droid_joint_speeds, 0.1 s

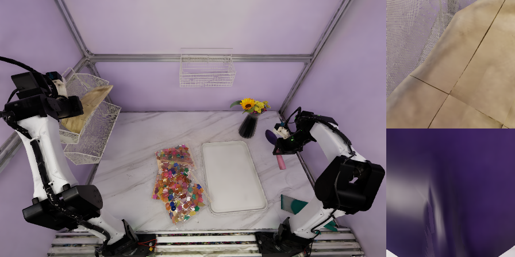R joints -17 102 87 -73 -15 -23, 338 -351 132, 10 24 -97, 14 -96 -23, 21. L joints 29 99 122 -64 10 8, 402 495 374, 74 22 -64, 28 -96 -1, 9. Camera -54 58 795, 64 -1 -77, -1 -100 1

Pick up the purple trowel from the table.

[0.11, -0.34, -0.26, 0.16, -0.33, 0.23, 1.00, -0.04, -0.04, -0.18, 0.00, -0.05, 0.05, 1.00]
